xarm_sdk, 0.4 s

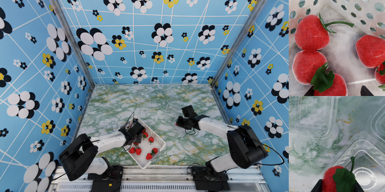R 307 -178 48, 40 18 -90, -23 -93 -28, 37. L 218 140 33, 42 -9 -90, -14 -99 4, 58. Camera -117 71 885, 63 1 -77, 0 -100 -1
right.set_servo_cartesian([306.9, -178.0, 47.7, -162.4, -19.2, -19.7])
right.set_gripper_position(335)
left.set_servo_cartesian([218.0, 139.9, 33.0, 177.5, -25.4, -7.0])
left.set_gripper_position(525)

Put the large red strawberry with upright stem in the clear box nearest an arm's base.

right.set_servo_cartesian([299.5, -180.5, 33.9, -164.1, -18.1, -19.7])
right.set_gripper_position(430)
left.set_servo_cartesian([222.5, 147.3, 26.8, 178.7, -26.6, -6.9])
left.set_gripper_position(429)
